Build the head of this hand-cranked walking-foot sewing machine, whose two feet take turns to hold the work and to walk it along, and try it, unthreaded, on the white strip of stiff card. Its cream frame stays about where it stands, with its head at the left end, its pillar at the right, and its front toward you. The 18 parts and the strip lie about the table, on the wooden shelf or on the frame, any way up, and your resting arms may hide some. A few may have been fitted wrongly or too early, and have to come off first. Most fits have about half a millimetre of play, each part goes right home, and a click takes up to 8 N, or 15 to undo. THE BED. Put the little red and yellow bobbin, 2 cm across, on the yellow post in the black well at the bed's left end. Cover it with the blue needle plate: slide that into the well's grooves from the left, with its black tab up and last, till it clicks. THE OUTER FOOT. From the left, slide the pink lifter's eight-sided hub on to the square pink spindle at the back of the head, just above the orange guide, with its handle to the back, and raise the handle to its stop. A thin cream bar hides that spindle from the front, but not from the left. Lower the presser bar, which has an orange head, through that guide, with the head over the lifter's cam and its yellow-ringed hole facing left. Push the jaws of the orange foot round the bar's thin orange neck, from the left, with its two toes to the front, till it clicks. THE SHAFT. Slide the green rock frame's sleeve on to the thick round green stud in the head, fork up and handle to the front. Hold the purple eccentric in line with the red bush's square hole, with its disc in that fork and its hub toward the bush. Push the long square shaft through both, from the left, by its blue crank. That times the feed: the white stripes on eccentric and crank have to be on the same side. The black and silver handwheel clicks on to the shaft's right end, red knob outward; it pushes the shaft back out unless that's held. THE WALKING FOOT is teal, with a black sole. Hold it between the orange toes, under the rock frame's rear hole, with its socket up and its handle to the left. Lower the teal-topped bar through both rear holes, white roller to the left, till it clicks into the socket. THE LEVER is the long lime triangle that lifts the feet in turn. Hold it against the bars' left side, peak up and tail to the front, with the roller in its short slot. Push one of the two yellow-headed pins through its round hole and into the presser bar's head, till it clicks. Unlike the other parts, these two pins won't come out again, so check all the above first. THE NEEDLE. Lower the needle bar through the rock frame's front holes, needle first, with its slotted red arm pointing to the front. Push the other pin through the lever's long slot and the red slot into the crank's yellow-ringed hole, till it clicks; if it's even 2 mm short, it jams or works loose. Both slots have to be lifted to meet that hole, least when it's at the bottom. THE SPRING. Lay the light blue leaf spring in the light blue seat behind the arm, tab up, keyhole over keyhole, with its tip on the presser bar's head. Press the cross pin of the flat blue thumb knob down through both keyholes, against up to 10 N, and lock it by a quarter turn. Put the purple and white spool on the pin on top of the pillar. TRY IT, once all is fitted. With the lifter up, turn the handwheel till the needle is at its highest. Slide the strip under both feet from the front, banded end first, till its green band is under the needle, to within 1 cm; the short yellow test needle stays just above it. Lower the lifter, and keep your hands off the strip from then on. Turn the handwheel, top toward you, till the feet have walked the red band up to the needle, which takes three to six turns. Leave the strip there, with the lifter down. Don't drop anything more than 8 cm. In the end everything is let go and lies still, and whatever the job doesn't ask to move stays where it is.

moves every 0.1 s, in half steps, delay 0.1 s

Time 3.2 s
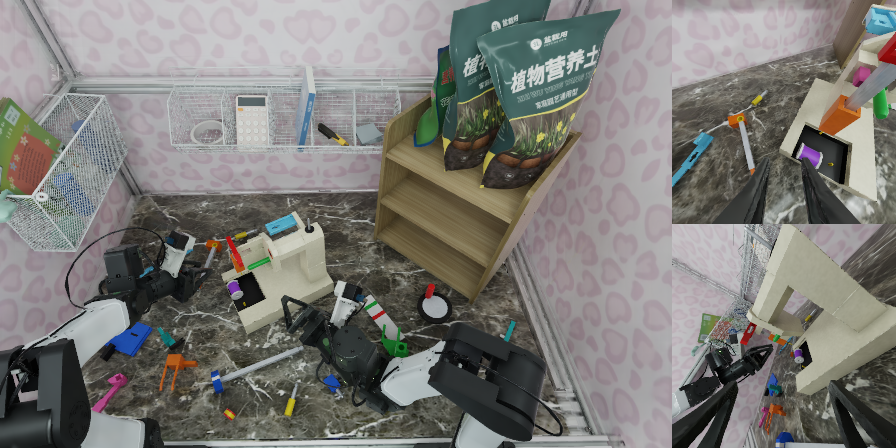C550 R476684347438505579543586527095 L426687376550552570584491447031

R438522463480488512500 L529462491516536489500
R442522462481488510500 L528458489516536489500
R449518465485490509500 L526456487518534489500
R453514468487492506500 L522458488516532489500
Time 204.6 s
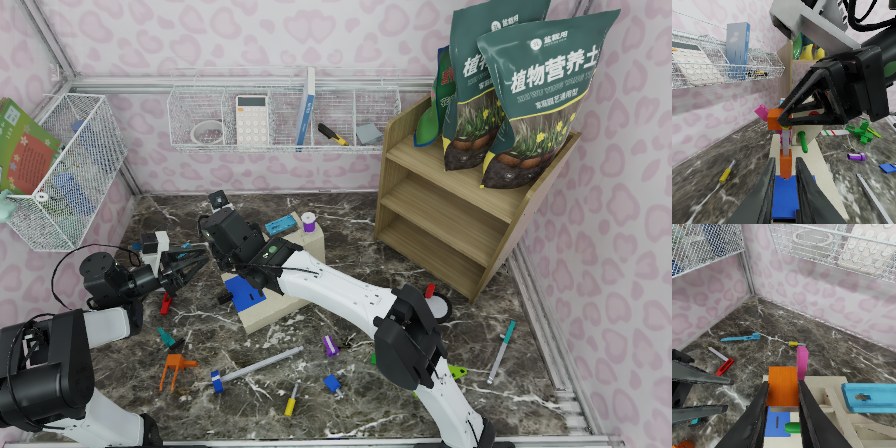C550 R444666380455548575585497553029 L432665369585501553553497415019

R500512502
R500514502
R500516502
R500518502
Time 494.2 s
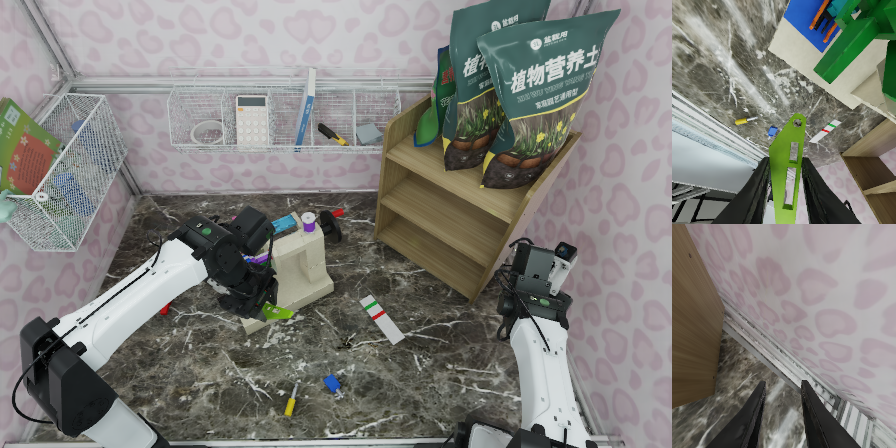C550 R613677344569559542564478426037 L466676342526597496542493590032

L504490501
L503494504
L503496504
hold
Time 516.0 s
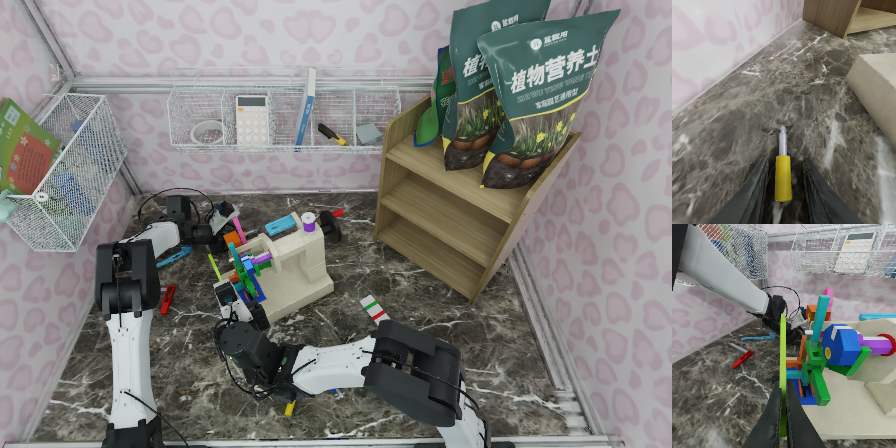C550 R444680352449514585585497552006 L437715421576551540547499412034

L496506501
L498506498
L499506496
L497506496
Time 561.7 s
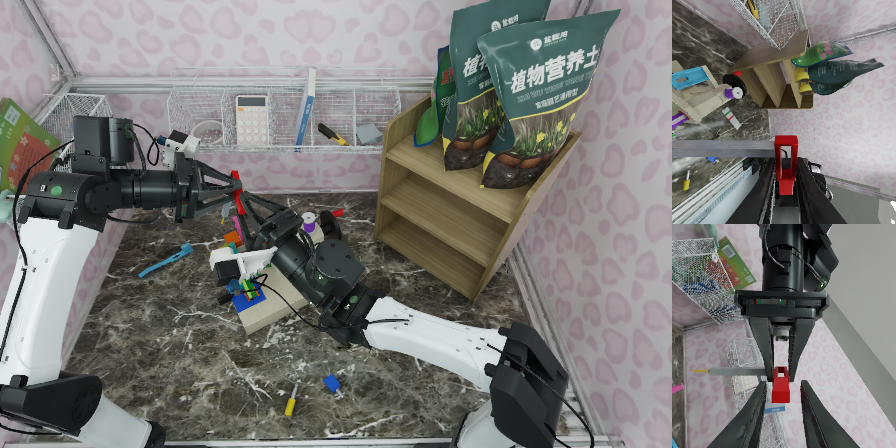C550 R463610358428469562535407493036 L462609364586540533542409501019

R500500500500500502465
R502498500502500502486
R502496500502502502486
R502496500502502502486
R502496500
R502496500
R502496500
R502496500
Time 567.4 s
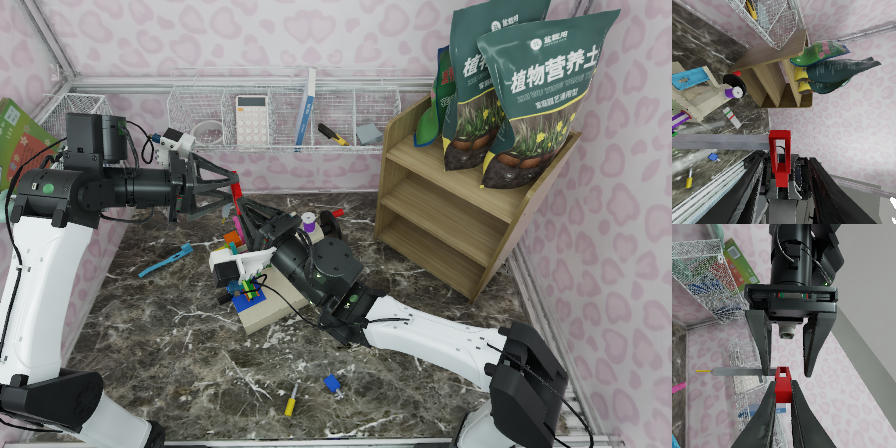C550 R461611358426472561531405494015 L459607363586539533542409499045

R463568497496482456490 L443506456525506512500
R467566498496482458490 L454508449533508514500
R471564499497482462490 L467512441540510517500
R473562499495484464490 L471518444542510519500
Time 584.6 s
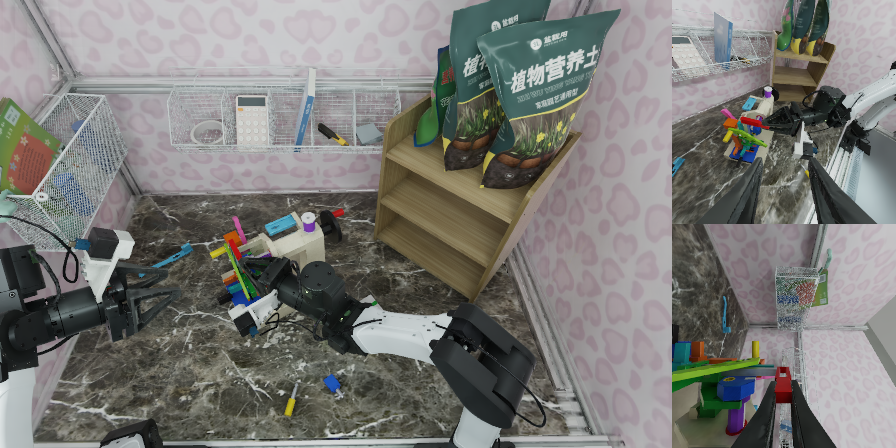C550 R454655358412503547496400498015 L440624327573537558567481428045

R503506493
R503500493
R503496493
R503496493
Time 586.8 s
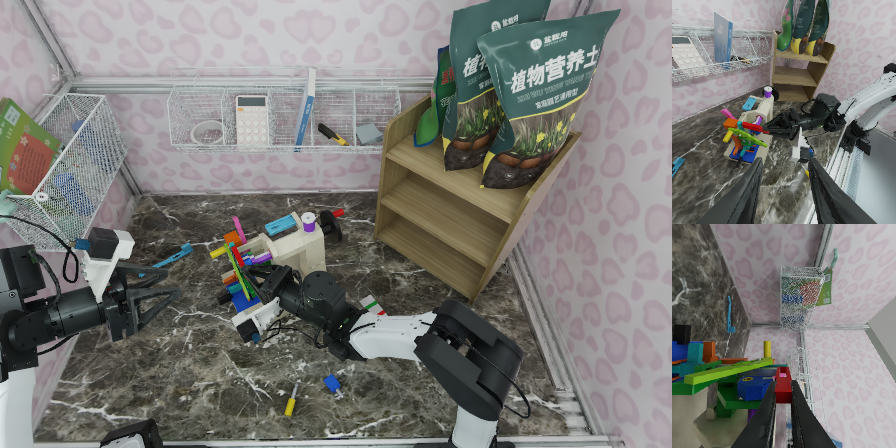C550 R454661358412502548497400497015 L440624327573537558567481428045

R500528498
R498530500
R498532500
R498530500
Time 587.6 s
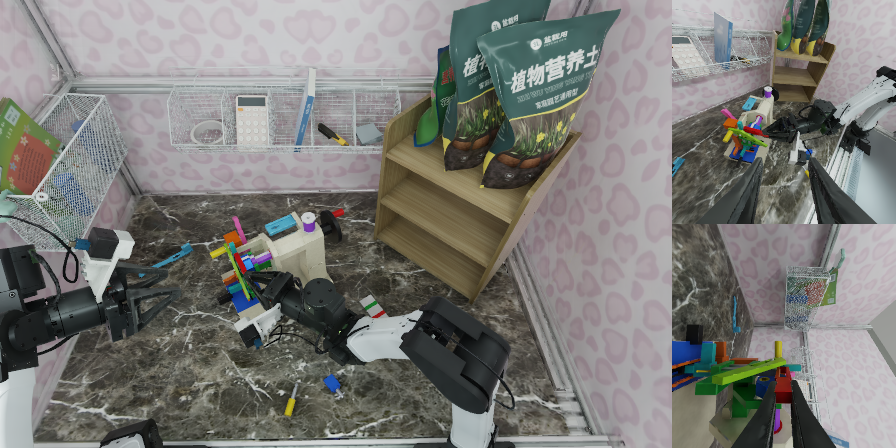C550 R454667358412502548496400497015 L440624327573537558567481428045

R500528498
R500528500
R500528500
R500522498
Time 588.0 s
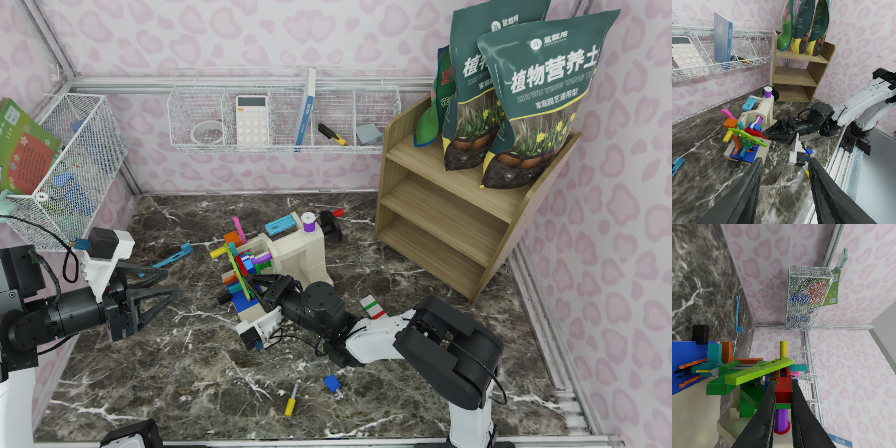C550 R454669358412502548497400497015 L440624327573537558567481428045

R500514498
R500510500
R500508498
R500508498
R500508498
R500508500
R500508500
R500510500
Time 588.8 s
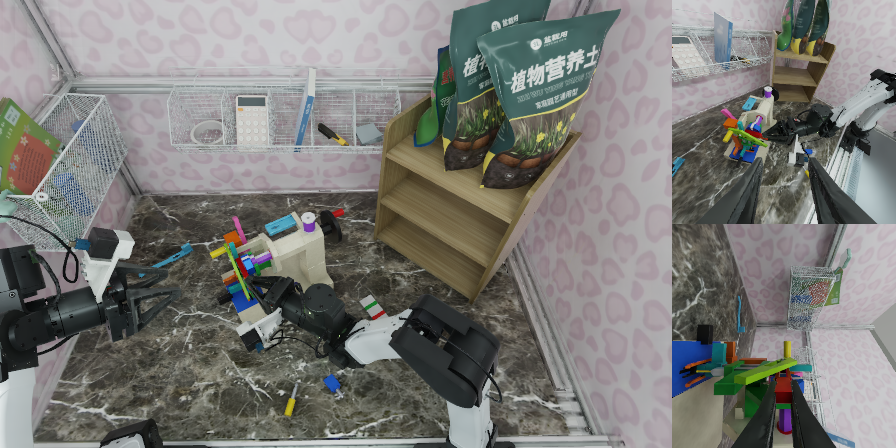C550 R454671358412502548496400497015 L440624327573537558567481428045

R498512498
R498516498
R498518498
R498516498
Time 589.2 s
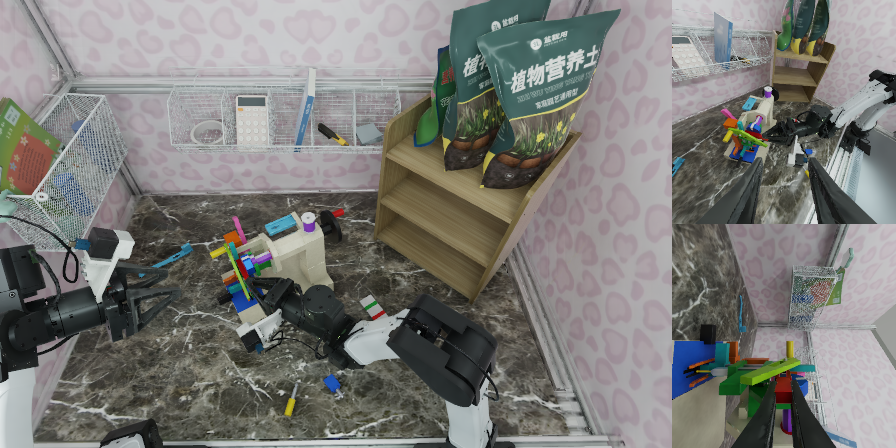C550 R454673358412502548496400497015 L440624327573537558567481428045

R498516498
R498510498500500498490
R498506498
R498504498498500498515
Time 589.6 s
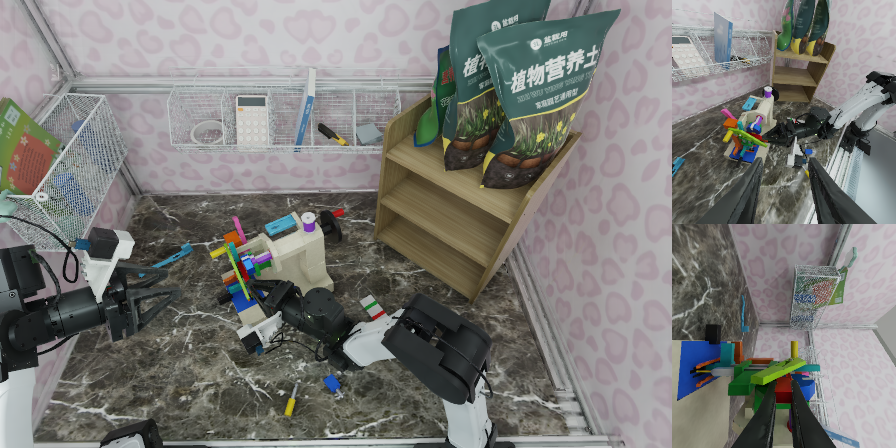C550 R454675358413503549496400498015 L440624327573537558567481428045

R498504498498500498515
R498504498500500498513
R494490499
R494490499
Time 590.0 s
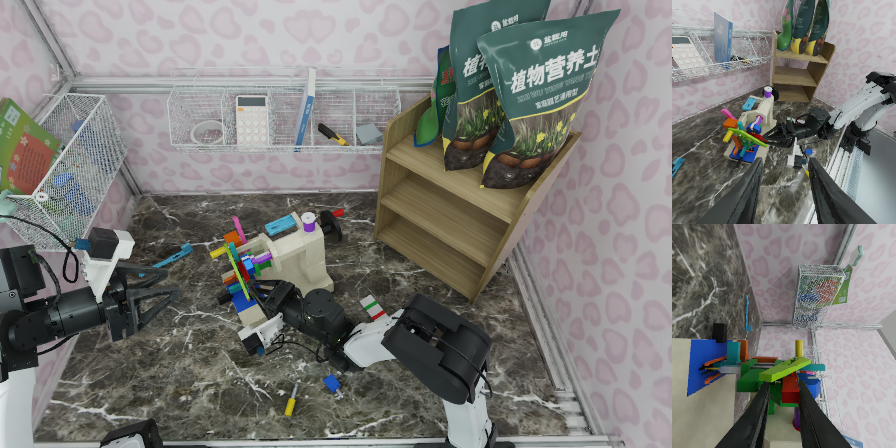C550 R454677358413505549494400499029 L440624327573537558567481428045

R494490499
R494490499
R494490499
R494490499
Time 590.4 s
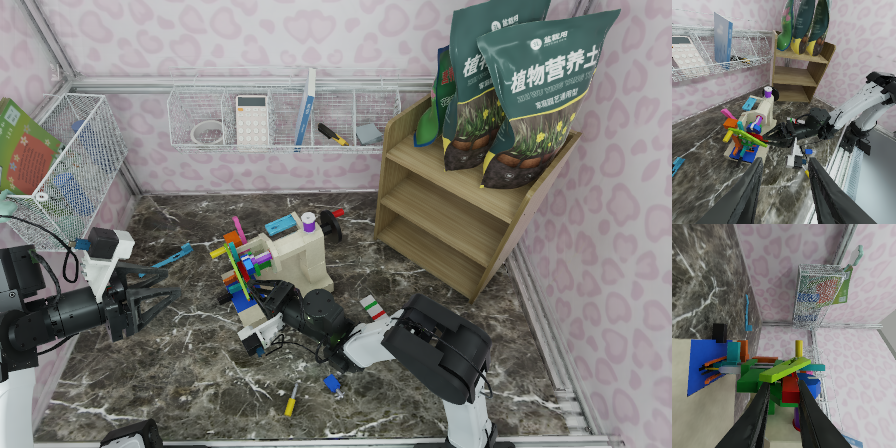C550 R454677358413505549494400499029 L440624327573537558567481428045

R496490501
R498492500
R498492500
R500492500
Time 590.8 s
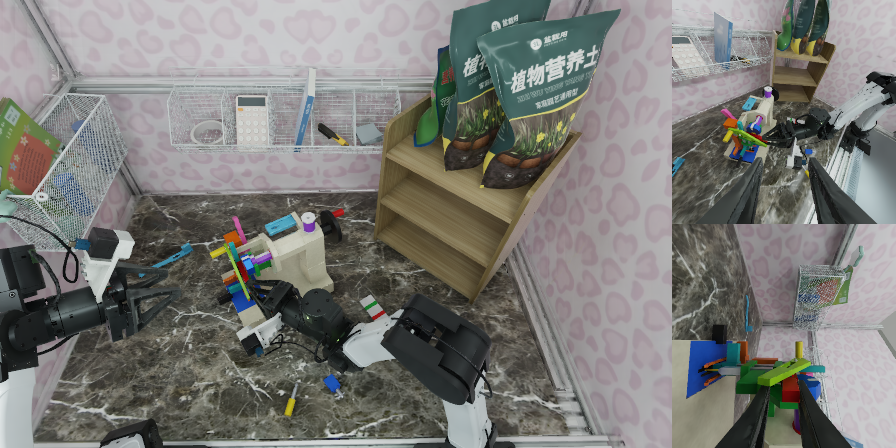C550 R453676358413505549494400499029 L440624327573537558567481428045

R500492502
R500492502
R500492502
R500492502
R500492502
R500492502
R500492502
R500492502
R500492502
R500494500
R502494500
R502496500
R502496500
R502496500
R502496500
R502496500
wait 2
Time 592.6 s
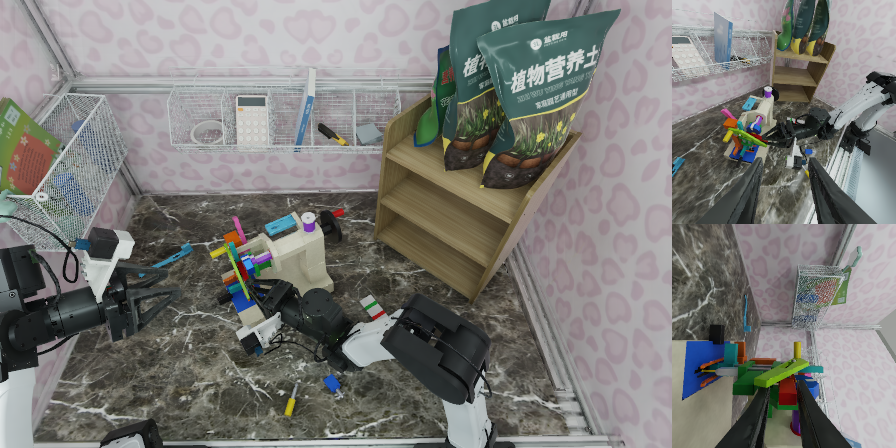C550 R453676358413504549494400498029 L440624327573537558567481428045

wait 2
R519502490498498498500
R535506479
R550522462492496487500
R558532453486494480500
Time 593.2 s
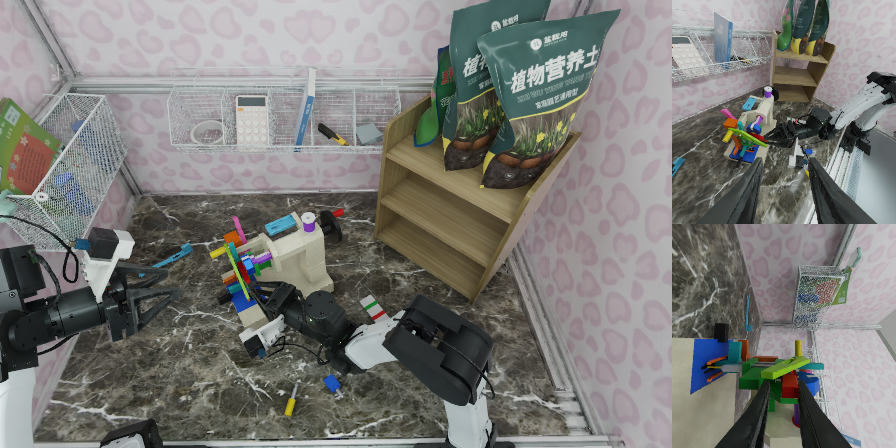C550 R456677356413505549494400499029 L440624327573537558567481428045

R544534463486494480500
R530548464482492471500
R519562462477490464500
R522570453473488454500
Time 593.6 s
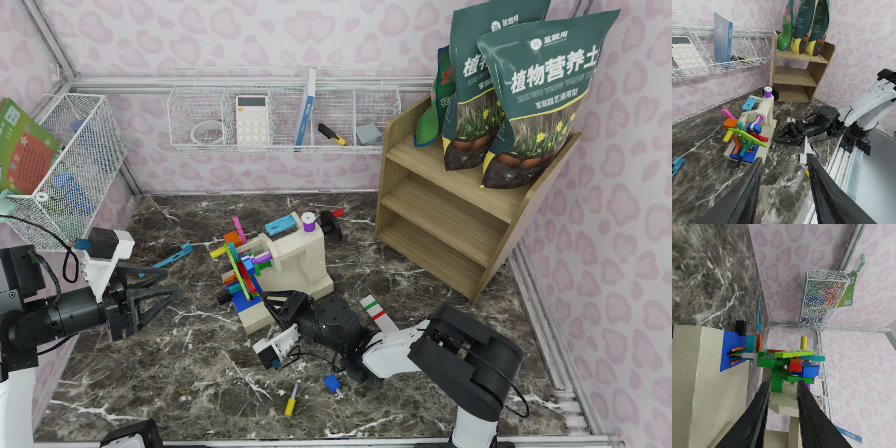C550 R462679351413514547486401503029 L440624327573537558567481428045

R523574447471486451500
R524574443468484447500
R521572439466482445500
R520562441466480447500
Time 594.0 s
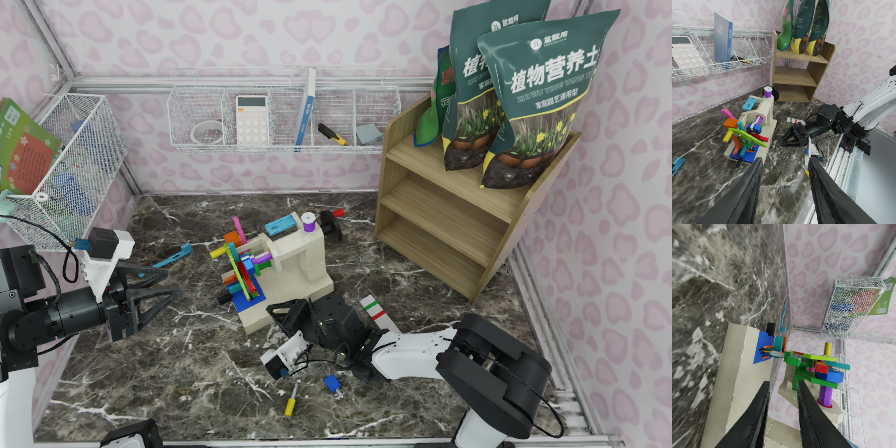C550 R465686347416533542469406512029 L440624327573537558567481428045

R520554441466480449500
R524556441466482449500
R526558440466482449500
R528556440466480449500
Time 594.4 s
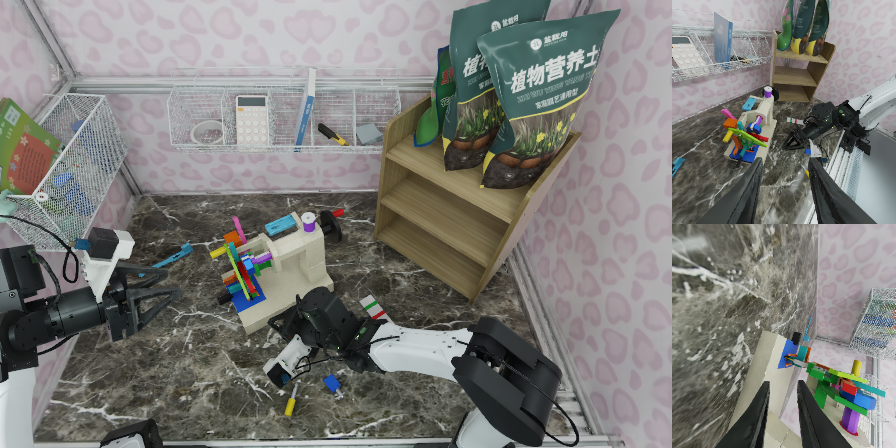C550 R466693342423556531448417521029 L440624327573537558567481428045

R530554442466480449500
R530560442464480448500
R533568437463480444500
R537570434461480442500
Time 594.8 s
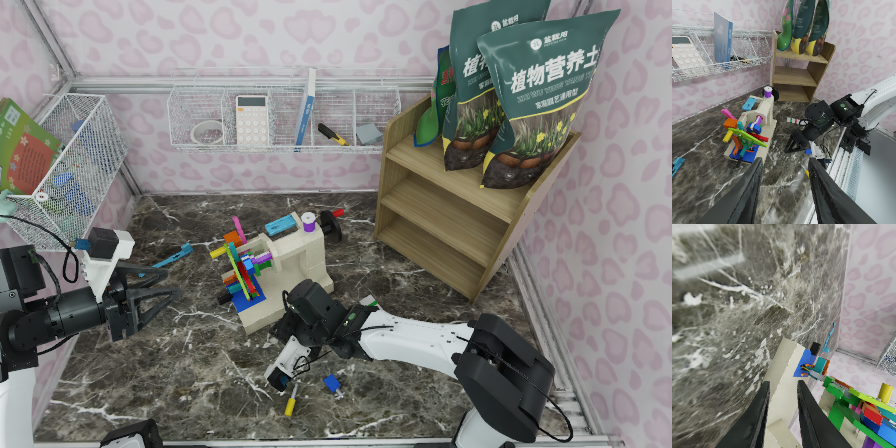C550 R468697337436575518430433526029 L440624327573537558567481428045

R540564432461480444500
R544556429461480444500
R549552426461480444500
R553544423459480444500
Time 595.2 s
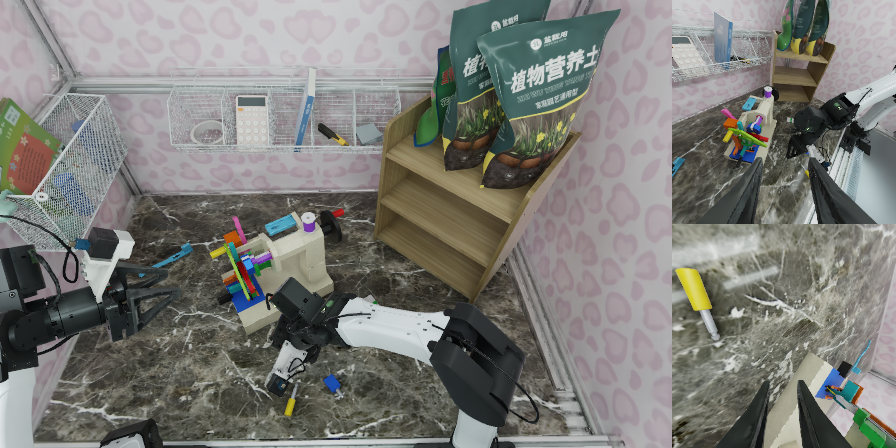C550 R469705332453588503415454528029 L440624327573537558567481428045

R555538423460480446500
R552528431465484456500
R553520433468486459500
R551516436471488463500
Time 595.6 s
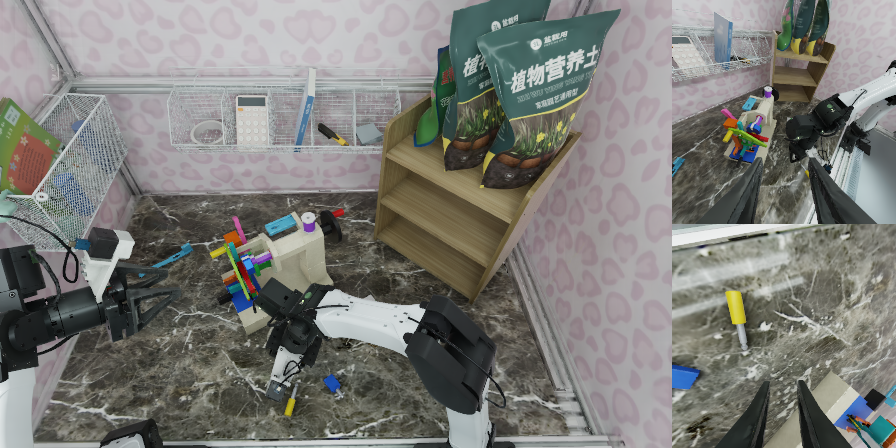C550 R472709327470595491407474526029 L440624327573537558567481428045

R546512441471490465500
R544510443471490467500
R542508450475492472500
R532506451477490472500
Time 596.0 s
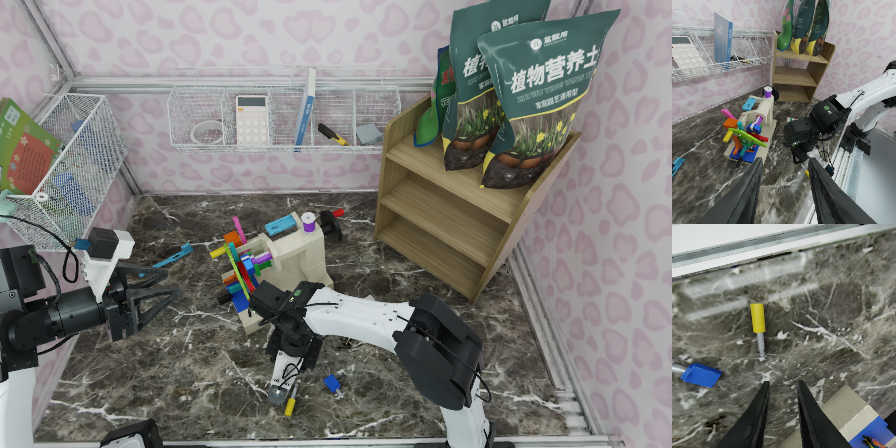C550 R474710323480597484404484524029 L440624327573537558567481428045

R524504451477490472500
R518504452477490474500
R526504455477492476500
R535504459480494479500
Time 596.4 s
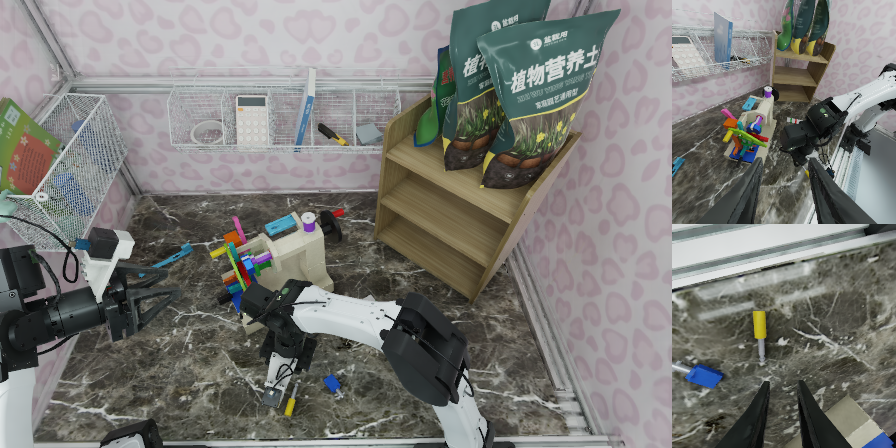C550 R473710321487597480403491521029 L440624327573537558567481428045

R534502463482496481500
R532502464483496483500
R530502466483496485500
R527502469485498486500
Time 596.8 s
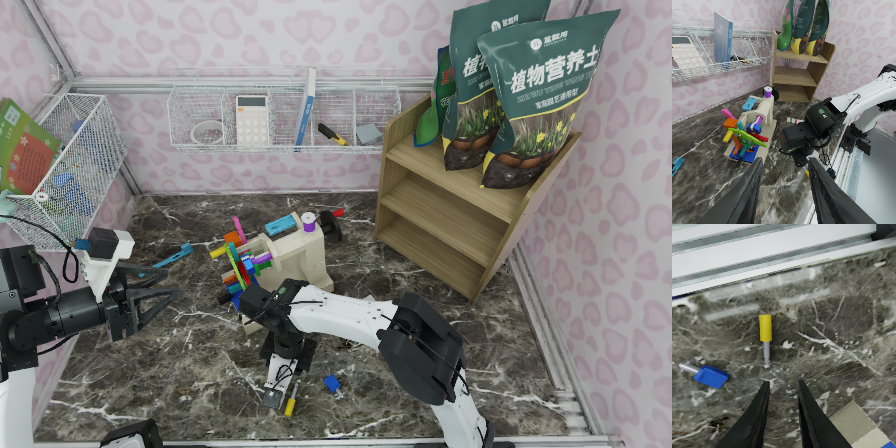C550 R474710320490597477402495520029 L440624327573537558567481428045

R524502475490498488500
R517500483492498491500
R512500490495500495500
R506500497
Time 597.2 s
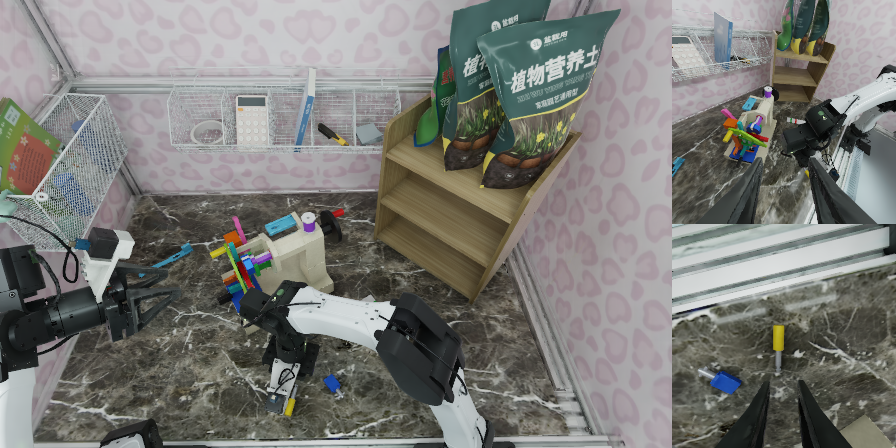C550 R477711316495596472402501519029 L440624327573537558567481428045

hold
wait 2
R494516503503502504500
R489530504505502505500
R489532504505502507500
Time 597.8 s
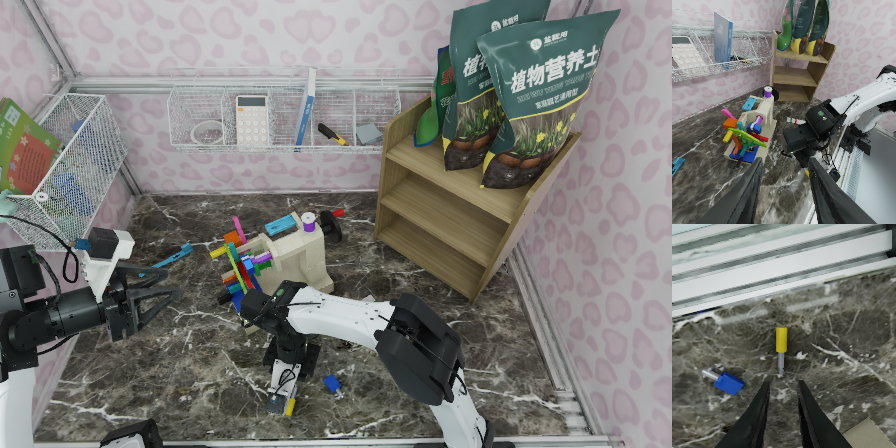C550 R477711316496596471402501519029 L440624327573537558567481428045

R490536502505502505500
R492536499
R493536497
R495532497
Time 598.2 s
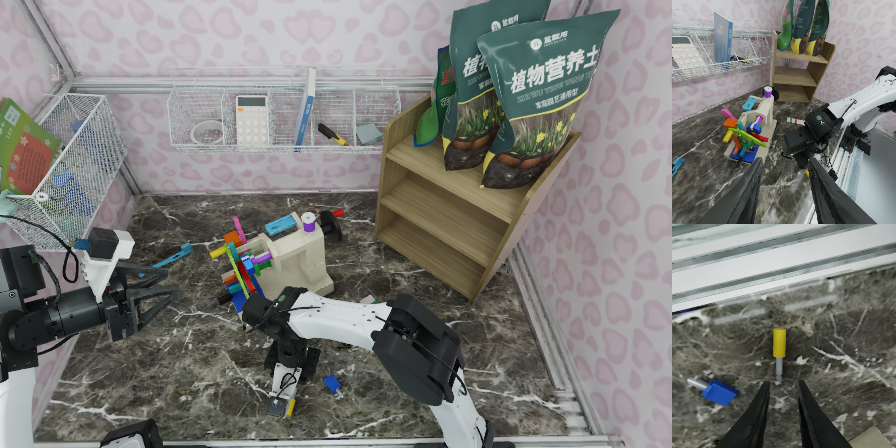C550 R477715315494596472402499519029 L440624327573537558567481428045

R495528497502504500500
R497526496
R501526494500502498500
R505528493
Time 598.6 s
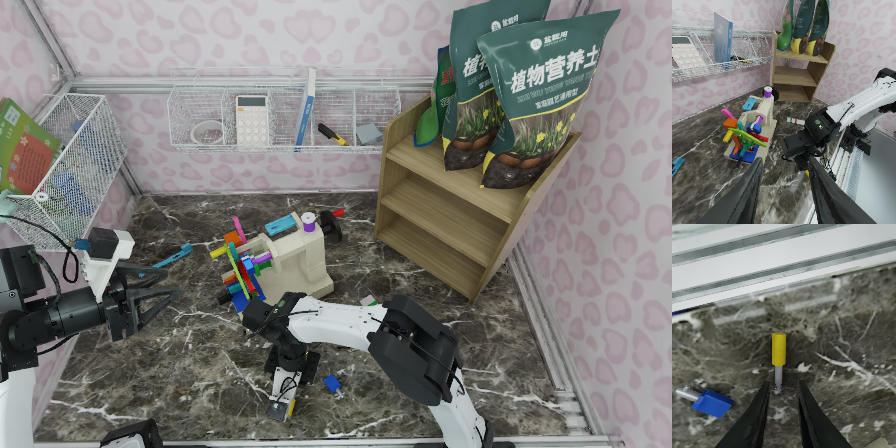C550 R477718315494596472402499519029 L440624327573537558567481428045

R503526493
R503520495
R499514496
R498512498
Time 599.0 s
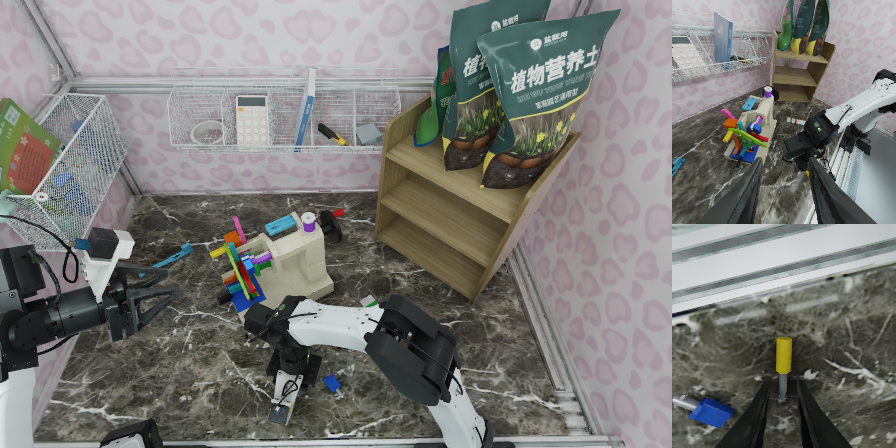C550 R478720314495596472402501519029 L440624327573537558567481428045

R498510498
R500510498
R500510498
R500510498
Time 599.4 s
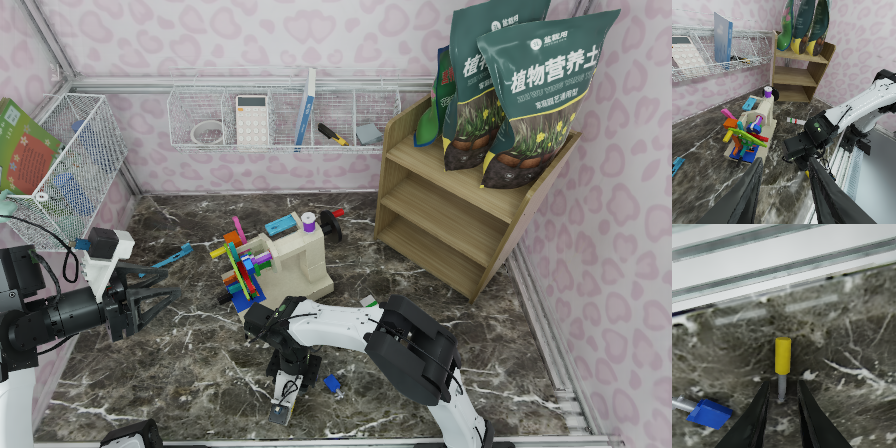C550 R478721314495596472402500519029 L440624327573537558567481428045

R498506500
hold
hold
hold
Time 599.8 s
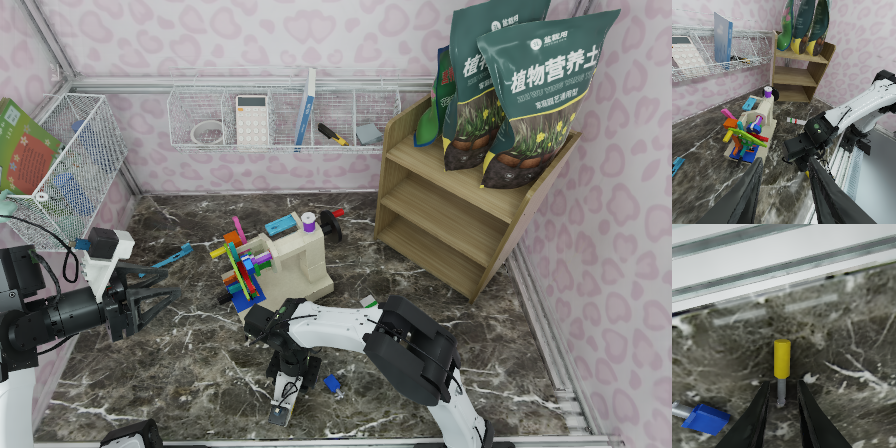C550 R477721314494596472402500519029 L440624327573537558567481428045

hold
R502500500500500498472
R502500500500500498472
R500500500500500498490
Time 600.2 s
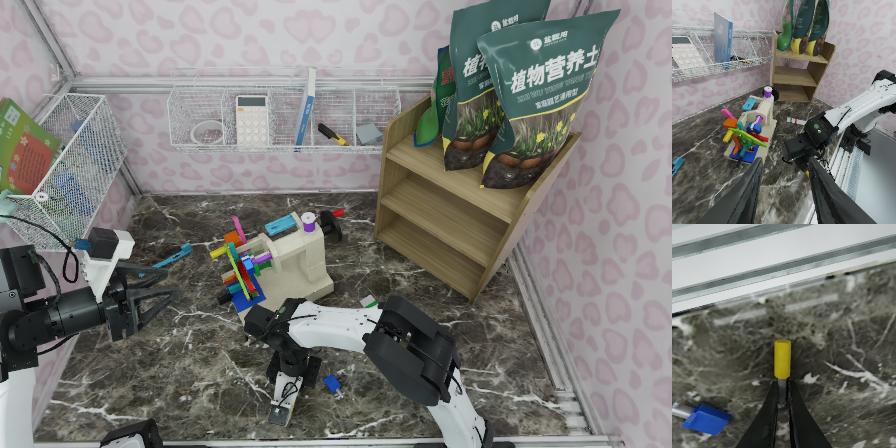C550 R477722314495596472402500520009 L440624327573537558567481428045

R500500500500500498494
R500500500500500498494
R500500500500500498494
hold
hold
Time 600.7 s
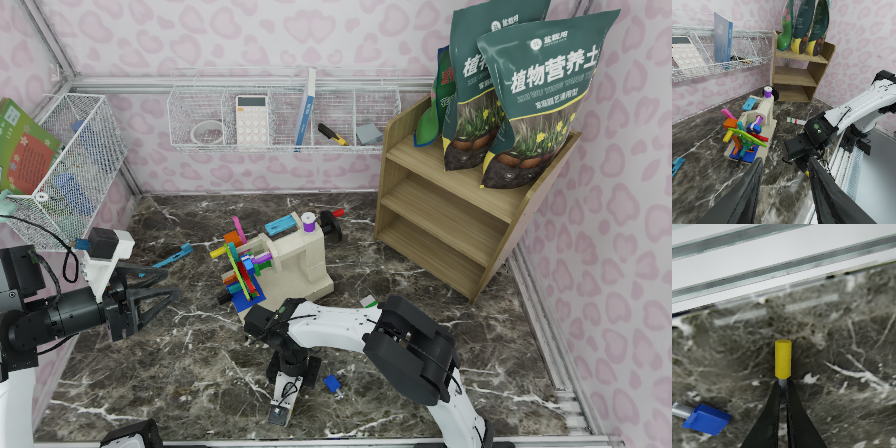C550 R477722314495596472402500520007 L440624327573537558567481428045

hold
hold
hold
R506488499500500498494 L498510509487498496489
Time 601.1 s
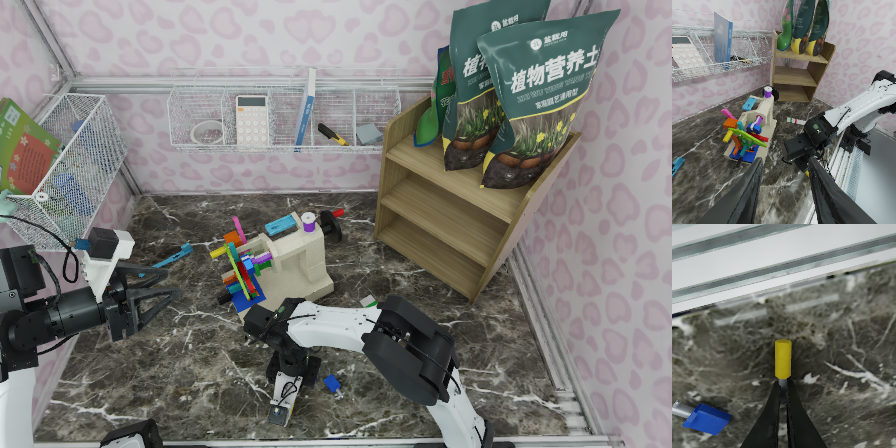C550 R477722314495596471402501520007 L440624327573537558567481428045

R513476495499500494494 L495518519474498493489
R505448505504504499494 L499530529464500490494
R493422518509506504494 L505536530459504489500
R476412535519512517494 L511540524459506489500
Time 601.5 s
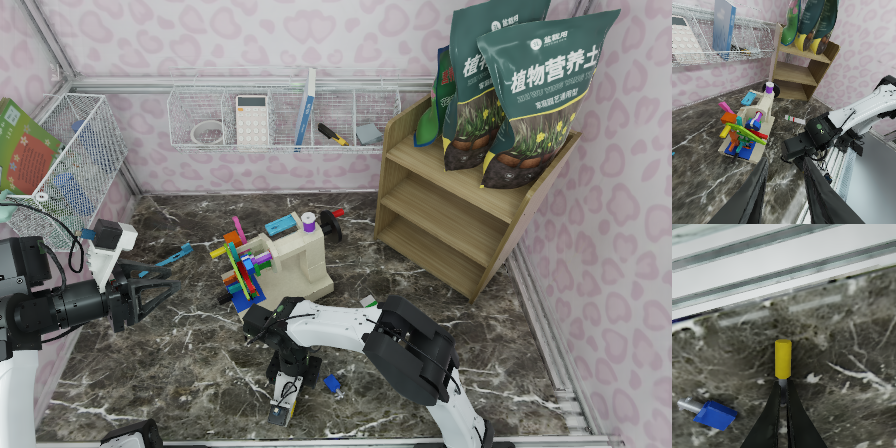C550 R478720313497596471402503520007 L439627332574540553566470431035

R464406549527516527494 L514540520461508489500
R460402556532520533494 L516540519463508488500
R449400566536522540494 L517542517466510490500
R444398573536524542494 L516528507477508494500
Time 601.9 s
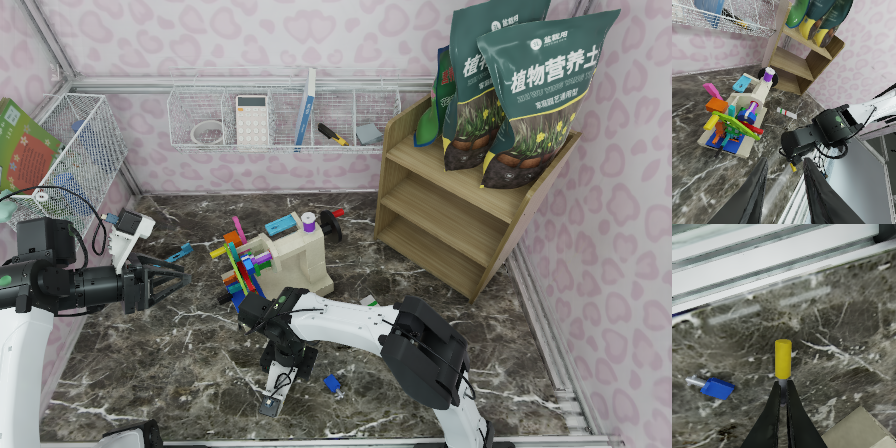C550 R474710318488597480404494526007 L440634338579545542561453436035

R445394575537526544494 L512516498483506495500
R456410561529520537494 L508506490491504498500
R458404561530522539494 L508504488493502497500
R459396563530524541494 L506502491493502497500
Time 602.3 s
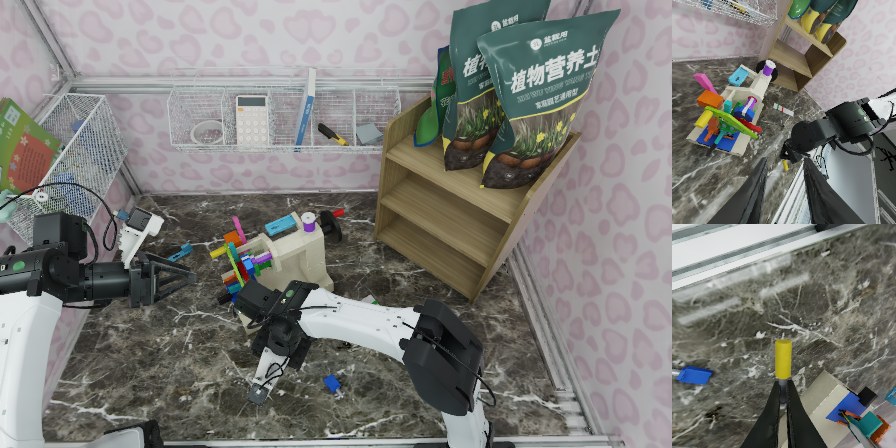C550 R468701324474596493408478532007 L441637340580547537559448438035

R466404557527520536494 L506502491493502497500
R465394561528522540494 L506502491
R463386564528524542494 L505502493
R466394559526522540494 L503500495
